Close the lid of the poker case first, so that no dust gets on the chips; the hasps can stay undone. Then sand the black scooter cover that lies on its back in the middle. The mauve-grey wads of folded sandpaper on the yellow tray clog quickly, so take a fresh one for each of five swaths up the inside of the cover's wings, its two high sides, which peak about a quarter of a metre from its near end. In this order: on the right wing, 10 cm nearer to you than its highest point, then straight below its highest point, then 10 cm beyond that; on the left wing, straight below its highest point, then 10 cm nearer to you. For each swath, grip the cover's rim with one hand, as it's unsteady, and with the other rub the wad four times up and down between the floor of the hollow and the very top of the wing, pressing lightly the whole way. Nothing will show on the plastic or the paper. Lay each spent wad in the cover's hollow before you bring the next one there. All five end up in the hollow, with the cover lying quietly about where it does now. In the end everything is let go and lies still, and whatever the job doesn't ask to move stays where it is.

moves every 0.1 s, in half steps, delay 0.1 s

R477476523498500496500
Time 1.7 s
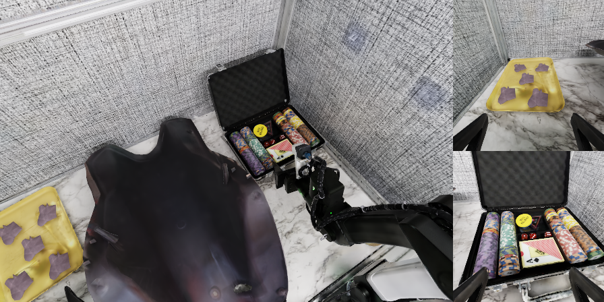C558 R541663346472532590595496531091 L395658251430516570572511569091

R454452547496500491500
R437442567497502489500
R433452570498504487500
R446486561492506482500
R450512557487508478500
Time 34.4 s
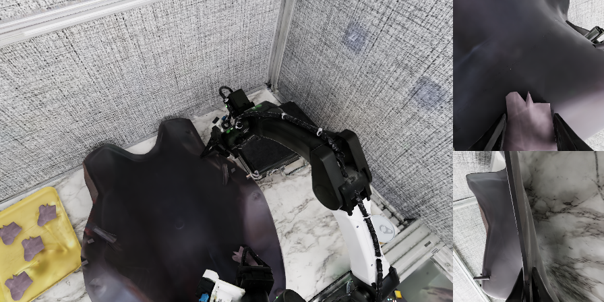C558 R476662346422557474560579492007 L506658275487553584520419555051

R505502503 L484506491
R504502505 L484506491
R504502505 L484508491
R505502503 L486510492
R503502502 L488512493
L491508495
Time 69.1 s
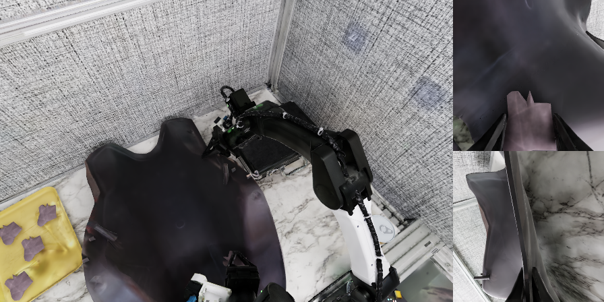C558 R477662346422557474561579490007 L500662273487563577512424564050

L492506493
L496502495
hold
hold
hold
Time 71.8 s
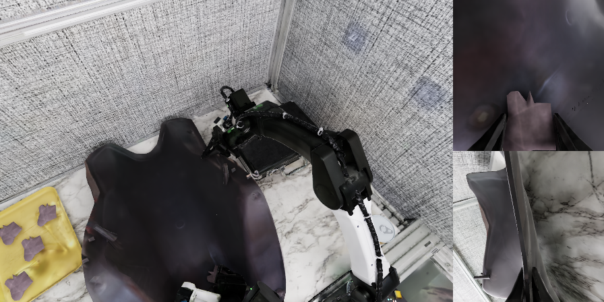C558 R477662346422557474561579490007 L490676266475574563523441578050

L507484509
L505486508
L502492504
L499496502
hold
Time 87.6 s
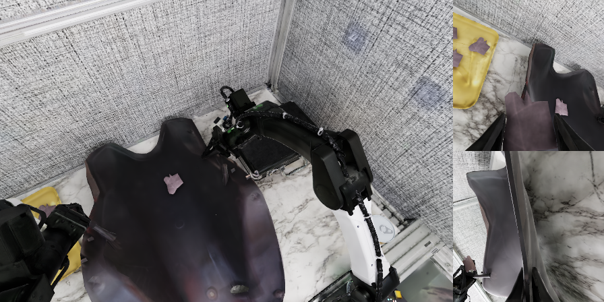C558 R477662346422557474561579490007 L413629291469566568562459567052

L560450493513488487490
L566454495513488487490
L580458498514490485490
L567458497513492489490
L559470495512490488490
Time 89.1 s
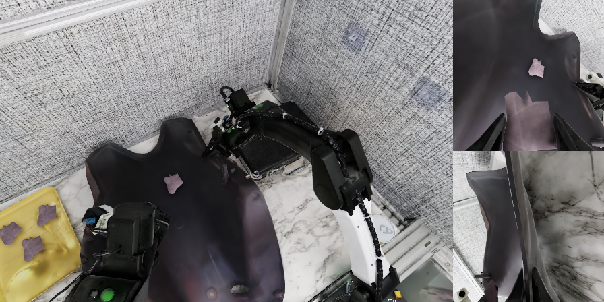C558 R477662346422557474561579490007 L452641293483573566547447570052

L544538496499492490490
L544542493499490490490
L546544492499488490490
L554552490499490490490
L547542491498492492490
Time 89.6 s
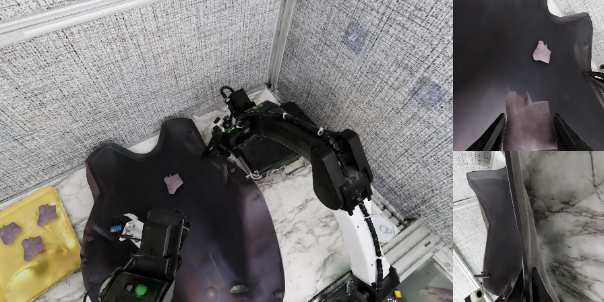C558 R477662346422557474561579490007 L463651292487576563543447573052

L540544491500490493490
L535542493501488494490
L536544491500490496490
L534544490499492495490
L519524495502492497490
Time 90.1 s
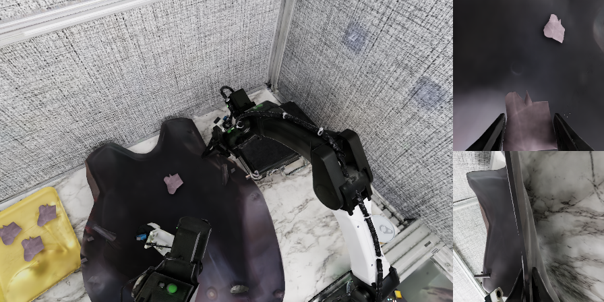C558 R477662346422557474561579490007 L472663290490579560539448576052

L511516497504492498490
L508514498503492499490
L508520498502494501490
L506522494500494500490
L503518495499494502490
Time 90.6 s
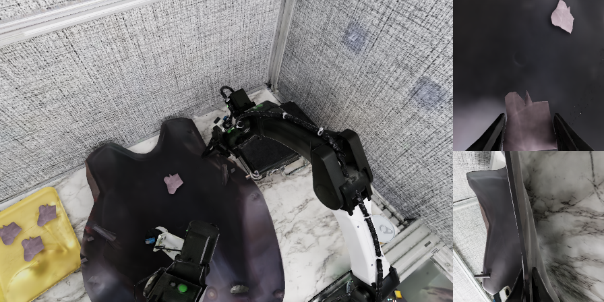C558 R477662346422557474561579490007 L475668289491580560537447576052

L503514495502494501490
L505512496
L504514493
L503510495
L499504497
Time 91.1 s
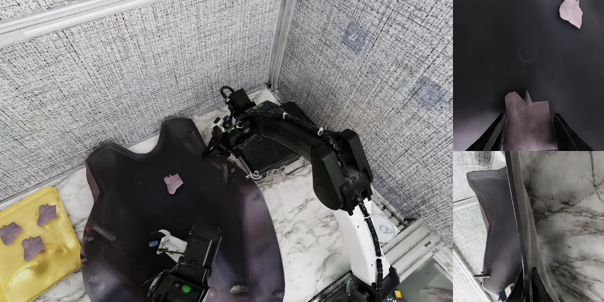C558 R477662346422557474561579490007 L476671289492580560536446576052

hold
L498498496
L496498495
L497498494498496503490
L497500494
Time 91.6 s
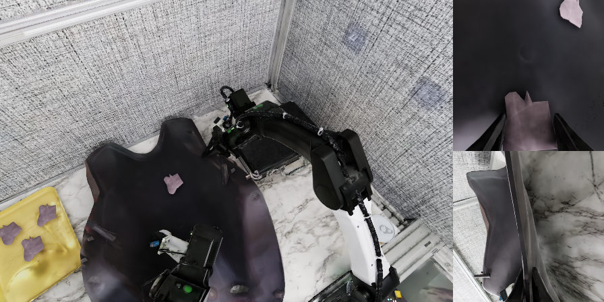C558 R477662346422557474561579490007 L476672289491579561535446576052

L499500495
L499500495
hold
hold
hold
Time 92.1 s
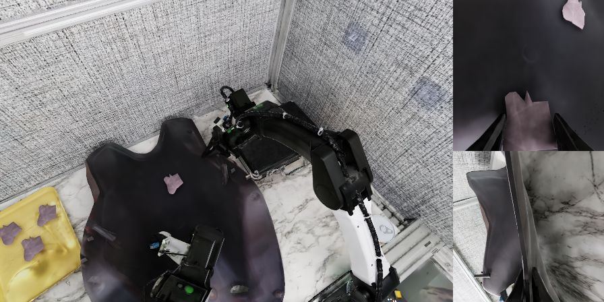C558 R477662346422557474561579490007 L476672288490580560535447577052

L501496503
L501494503
L502494504
L501494505
L508510502499502497490
L513524501496504495490
L540516512500502481490
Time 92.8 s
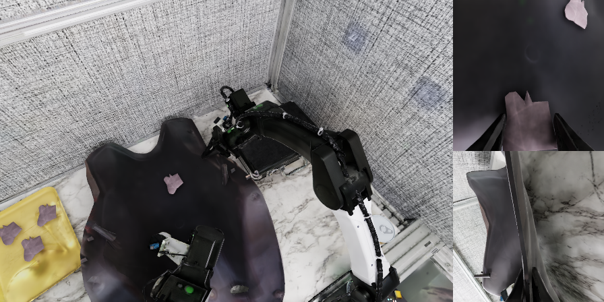C558 R477662346422557474561579490007 L476673288489580559535448578052

L566504525502500469490
L573494529504500465490
L573470534507498465490
L565444536511496465490
L564420538513498466490
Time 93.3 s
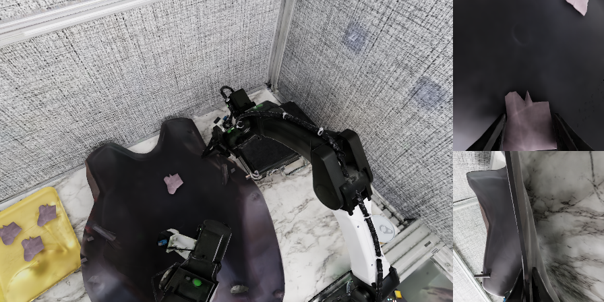C558 R477662346422557474561579490007 L483671292497580560527443577052

L553410532513500470490
L552402526513504475490
L556394524515506479490
L558388520516510481490
L559384518518512485490
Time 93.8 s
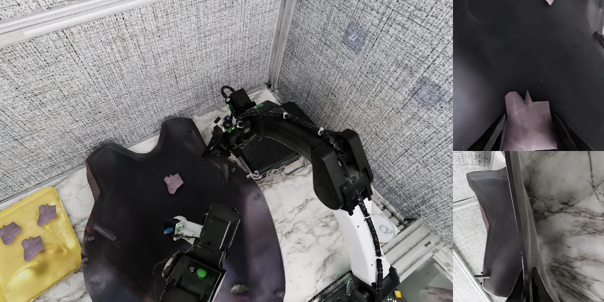C558 R477662346422557474561579490007 L490658298504577564518436575052

L562388518518516490490
R497500498 L564394517517518491490
R497500498 L563410516513520498490
L556434512508520507490
L544460512501518517490
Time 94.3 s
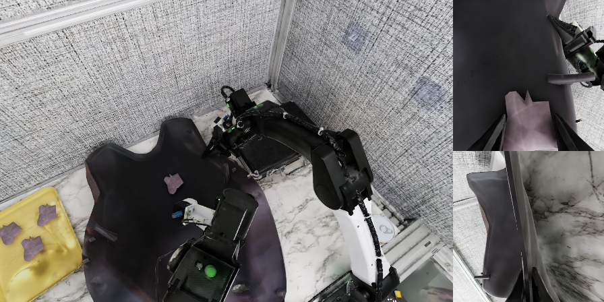C558 R477662346422557474560579491007 L500638302512569571520428567052

L531484511496514526490
L528492512495514532490
L528486512497516533490
L529488515497520540490
L526494515498522547490
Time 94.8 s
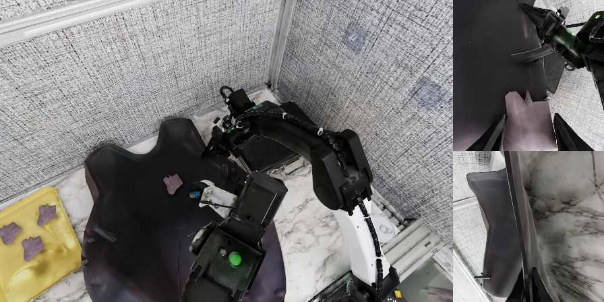C558 R477662346422557474560579491007 L508630306509570571534431564052

L484502500494510545490
L446506485493500540490
L434506478493494531490
L449512479500488523490
L462510482510484515490
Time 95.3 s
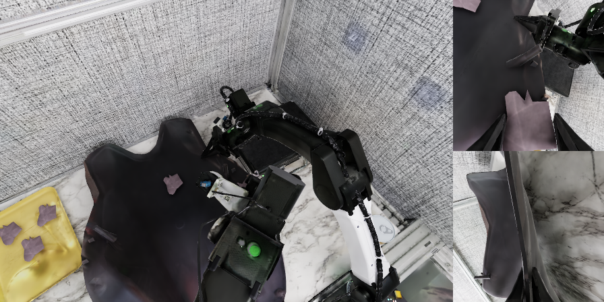C558 R477662346422557474560579491007 L507631306496573569550442564052

L478516487510488511490
L487524495507490509490
L480536491511492493490
L463558480517490480490
L466558480512494479490
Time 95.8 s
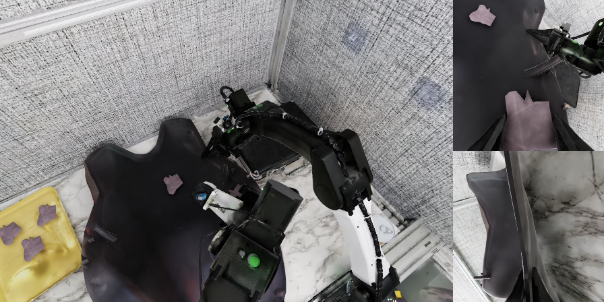C558 R477662346422557474561579491007 L502635303487568572548441565052

L469562486511496474490
L475546499518496466490
L472566493516498465490
L474578489510500467490
L487580490507502469490
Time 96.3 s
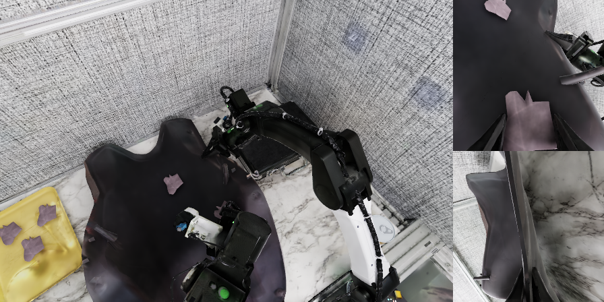C558 R477662346422557474561579491007 L495646298494563578535429560051

L489588487501504475490
L496574491500504477490
L498558499503504479490
L489558498498502487490
L481568493492500493490
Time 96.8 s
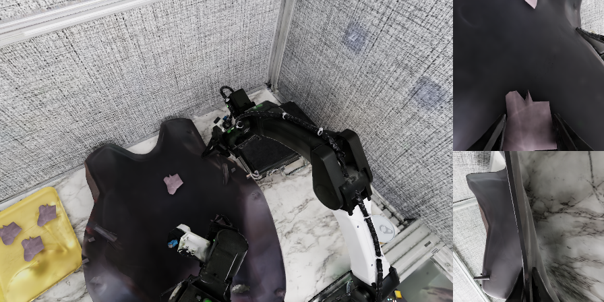C558 R477662346422557474561579491007 L491661294500564577527426562051

L470564492488498500490
L459570487483498506490
L450568478475498511490
L447552471472502516490
L461538475477504515490
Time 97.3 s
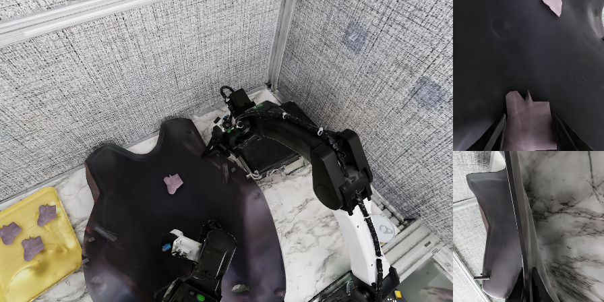C558 R477662346422557474561579491007 L484670293496569572525431568051

L466534471475508515490
L472528472472510516490
L469528470469510517490
L473526475474508513490
L483504485485506510490
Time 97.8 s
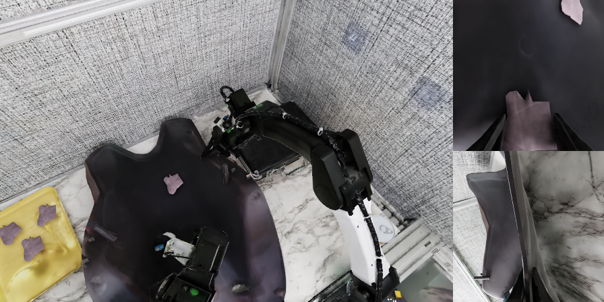C558 R477662346422557474561579491007 L478673289491578562532443576051

L490486497494504506490
L492486498497504505490
L493486500
L493488500
L494488503
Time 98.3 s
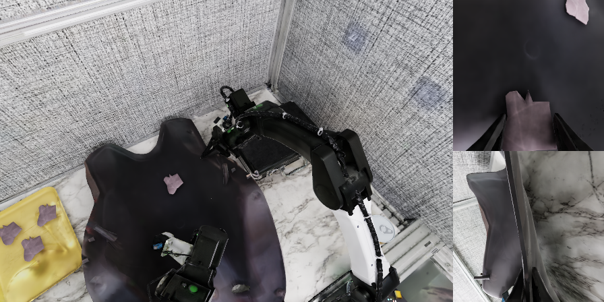C558 R477662346422557474561579491007 L477673288490580559535447578051

L494486503
L495486504
L495486504
L497486505
L498486503
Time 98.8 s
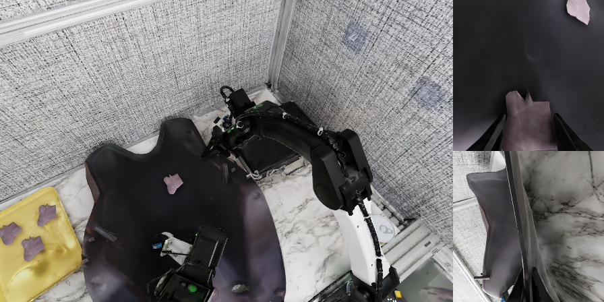C558 R477662346422557474561579491007 L477674288489580558536448578051

L501488503
L501494503
hold
hold
hold
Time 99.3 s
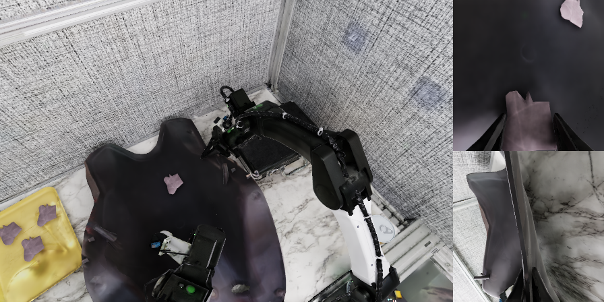C558 R477662346422557474561579491007 L477672289489580560536447577051

L509518496497500498490
L517534494493500496490
L543526507497498482490
L568516519498496468490
L570512523499496467490
L571488526503496467490
L562470525504494470490
L555448528506494474490
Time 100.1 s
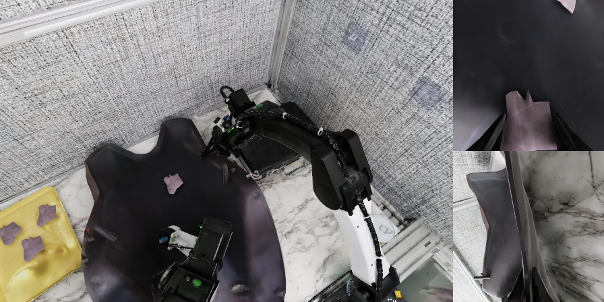C558 R477662346422557474561579491007 L485668293499578562526440576051

L553434524505496475490
L549436515505498480490
L547438507503502483490
L546436504502506489490
L552424507503508490490
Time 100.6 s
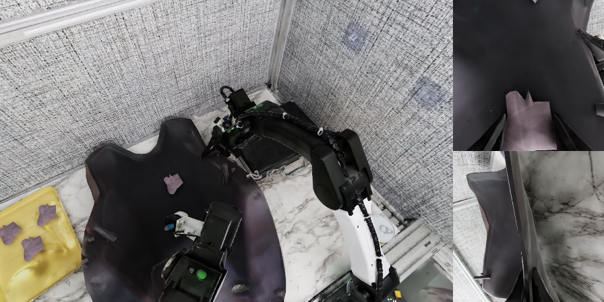C558 R477662346422557474561579491007 L492653300506573568517432572051

L559422510506512494490
L560438505504512498490
L551468500496512507490
L541492501491512516490
L537506508490512524490
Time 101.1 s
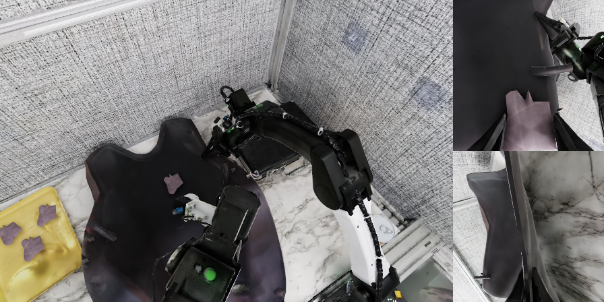C558 R477662346422557474561579491007 L501633303513567573519426564051

L533518508489512531490
L534520509490512533490
L538514511491514534490
L534520513491516543490
L528530512490516552490
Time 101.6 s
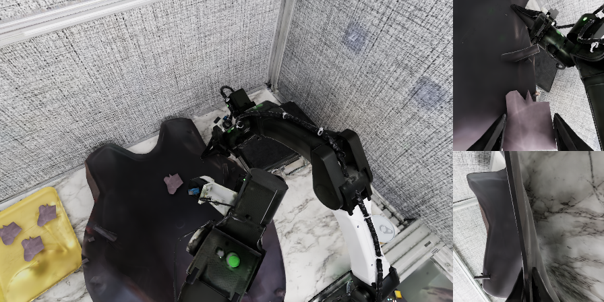C558 R477662346422557474561579491007 L508626307510567573533428561051

L486538496487506550490
L447542480485494545490
L435540476484490535490
L452542479494486526490
L469540482503482518490
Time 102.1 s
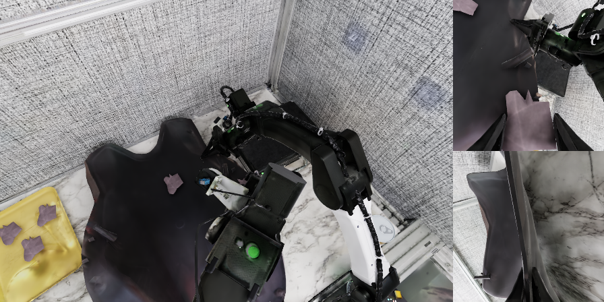C558 R477662346422557474561579491007 L506628306496571570550440563051

L484550484503484515490
L497550494504488509490
L490554489511490493490
L473564482518488478490
L473560482513490478490
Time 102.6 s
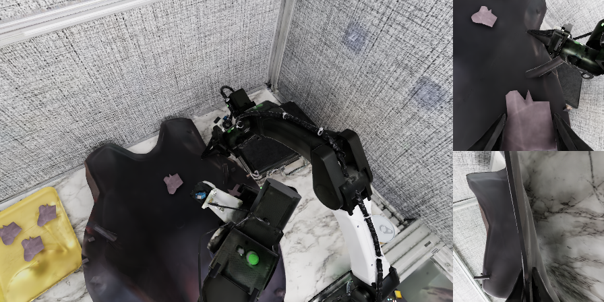C558 R477662346422557474561579491007 L501636303487570571549443566051

L481556493516492472490
L486546504523494465490
L484566495520494463490
L486576492515496463490
L499576495511500465490
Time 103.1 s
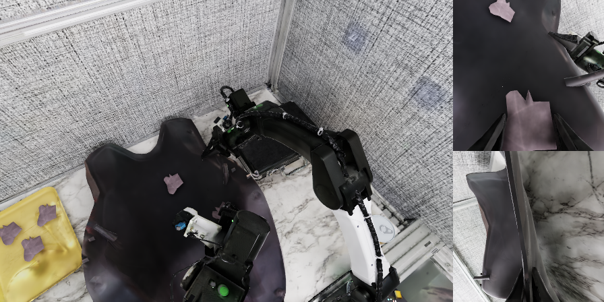C558 R477662346422557474561579491007 L493648297492566575538432563051

L508566495510502467490
L508554498510502471490
L506558494504502477490
L495570488495500485490
L487578483489500491490
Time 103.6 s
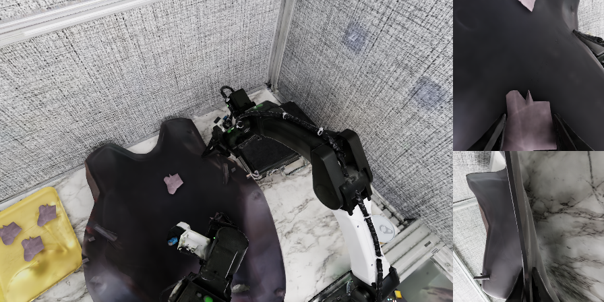C558 R477662346422557474561579491007 L490661295499564577527426562051

L476574486487496499490
L466574487484494504490
L457572479476496509490
L453570470470498515490
L464566467471500513490
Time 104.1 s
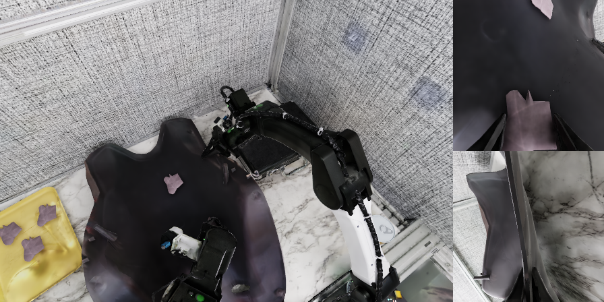C558 R477662346422557474561579491007 L484667294496568574525429566051

L471564462467504517490
L477558461467508517490
L476554462464508518490
L482546471471506513490
L491524483482504510490
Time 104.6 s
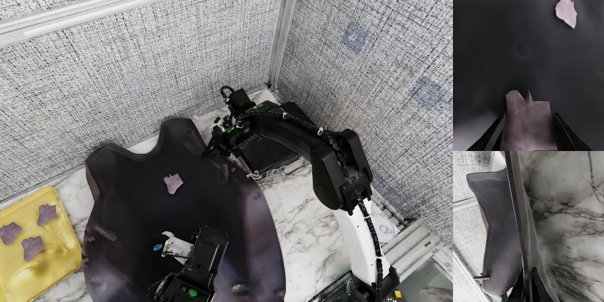C558 R477662346422557474561579491007 L478671290491577563532442575051

L496506491491502507490
L499506495492502505490
L499506497495502504490
L500510496
L499512495
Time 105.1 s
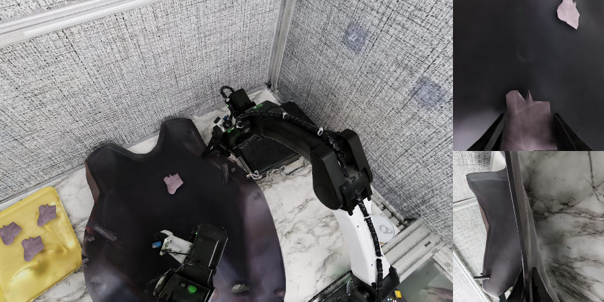C558 R477662346422557474561579491007 L477670289489579561534445577051

L499512495
L499512495
L500512496
L500510496
L500510496
L499510497
L499510497
L499510497
L499510497
L498508499
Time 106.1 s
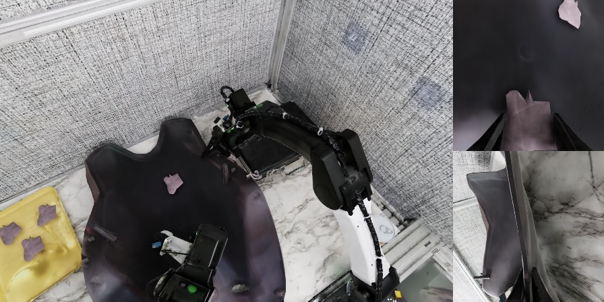C558 R477662346422557474561579491007 L477671289489579560535447577051

L498506499
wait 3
L505516496497502498490
L511532493494504494490
L537522503497502482490
L564504517500500468490
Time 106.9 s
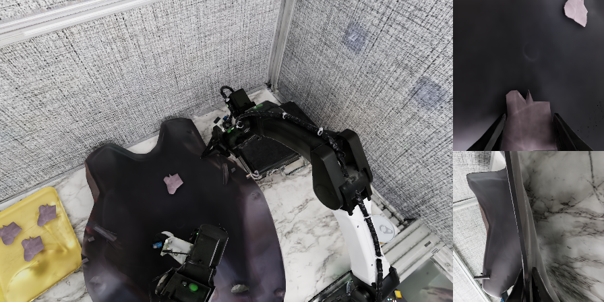C558 R477662346422557474561579491007 L477673289488580559535448578051

L569494525502498464490
L577468534507498460490
L577442539512498460490
L581412543515500458490
L573392541517500464490
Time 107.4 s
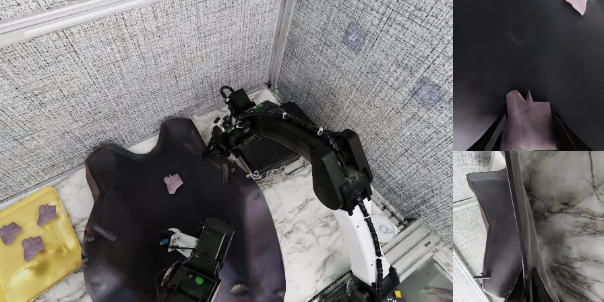C558 R477662346422557474561579491007 L484670293497580560525442578051

L560390533516500470490
L562382529516504472490
L565378524518508478490
L566372522518512481490
L570376523519514483490
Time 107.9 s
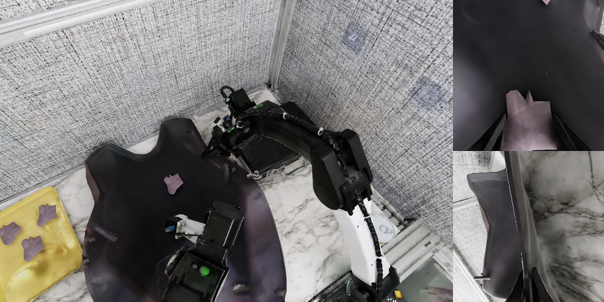C558 R477662346422557474561579491007 L491656298503577564519437575051

L574380520519516488490
L570400518515518495490
L565424515508518502490
L553448513503518511490
R502500504 L538468511498514520490
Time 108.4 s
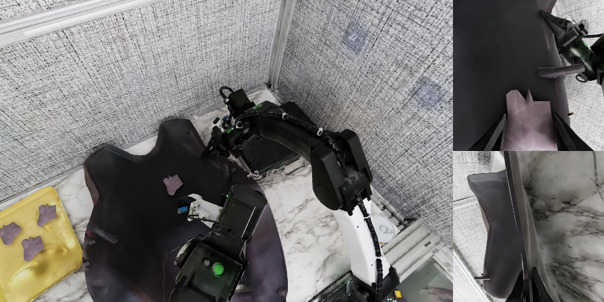C558 R477662345422557474561579491008 L501637303509570571523430567051

R502500504 L546464513501516522490
R502500504 L552458514503520523490
L547466514502522529490
L542478515499522537490
L501484498498512536490
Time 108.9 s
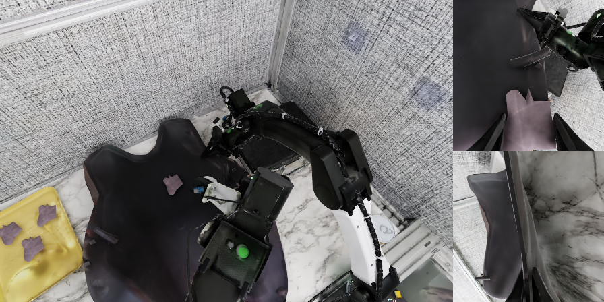C558 R477662346422557474560579491008 L507631307503571570540435565051

L464484486498502531490
L454486480498496520490
L461496479503488515490
L474500478510484511490
L483512481509486508490
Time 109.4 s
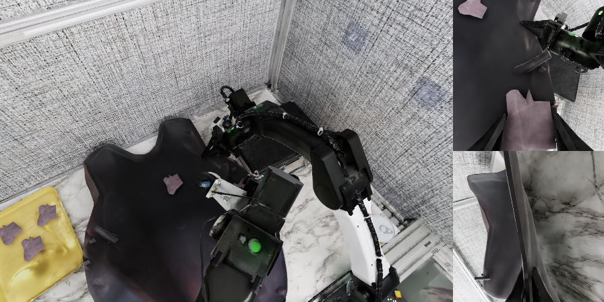C558 R477662346422556474560579491008 L504633306491573568551445566051

L492524486504490505490
L481540482508490491490
L462562473513490478490
L467560473509494477490
L470560480509496473490
